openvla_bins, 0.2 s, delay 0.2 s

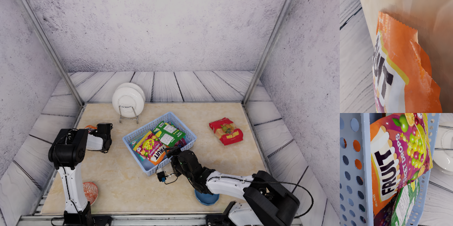R 1 212 849, -54 -20 82, -31 -85 -42, 82. L -476 143 1034, -77 -5 64, 36 79 49, 21. Camera 893, -1 -66 -75

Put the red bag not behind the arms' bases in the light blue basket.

140 126 128 128 131 132 243 143 123 112 127 132 132 0
